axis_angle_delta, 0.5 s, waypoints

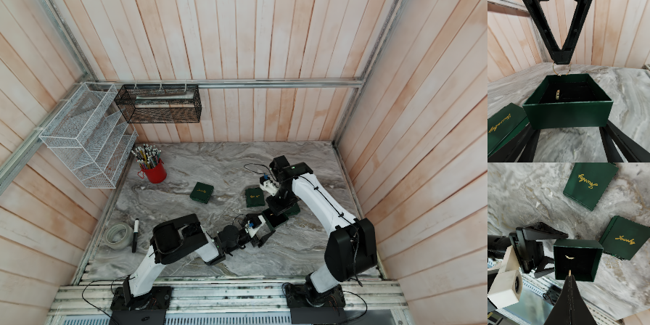R 261 -180 150, -1 19 -98, 54 -82 -16, 1. L 246 -152 68, 50 -86 -10, -87 -49 -9, 79. Camera -116 -65 913, 63 0 -78, -1 -100 -1

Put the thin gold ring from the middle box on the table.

right position: -1.3 -3.9 1.2; rotation: 0.02 0.12 -0.99 16.1; gripper: 0.0
left gripper: 7.5
